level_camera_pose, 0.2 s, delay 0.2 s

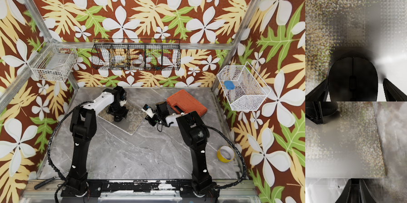R -35 866 553, -67 63 40, 51 -1 86, 13. L -226 854 562, 1 100 5, 95 0 -30, 84. Camera 882, 1 78 63, 100 -1 0
R491716388433563540551499586013 L444713390501600505595500470084

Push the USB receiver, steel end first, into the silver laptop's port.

R492716389433563540551499586026 L443721390500600501595500470084
